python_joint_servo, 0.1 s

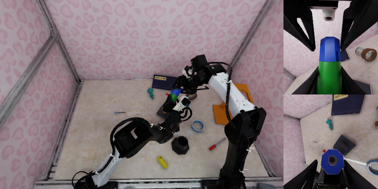R joints 14 115 118 -66 -24 26, 445 -121 231, 29 50 -82, -3 -85 -53, 61. L joints -57 132 77 64 -50 39, 424 -96 182, 99 -10 9, -4 -86 -52, 44. Camera -108 85 871, 63 -1 -78, -1 -100 0
right.servo_j([0.249, 2.009, 2.059, -1.157, -0.420, 0.457])
right.gripper.move(0.061)
left.servo_j([-0.986, 2.306, 1.351, 1.120, -0.879, 0.677])
left.gripper.move(0.044)

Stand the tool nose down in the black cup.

right.servo_j([0.251, 2.019, 2.025, -1.116, -0.399, 0.473])
right.gripper.move(0.062)
left.gripper.move(0.000)
